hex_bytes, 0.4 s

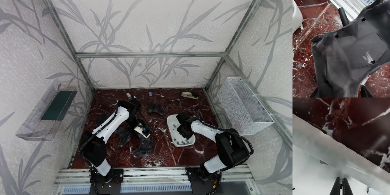R 287 892 345, 11 99 13, 66 3 -75, 2. L -29 736 281, 41 85 -34, -66 2 -75, 52. Camera 912, 0 79 62, 100 0 0

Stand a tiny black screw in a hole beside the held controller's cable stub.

8047FA805800800800FFF800800800800800800E15
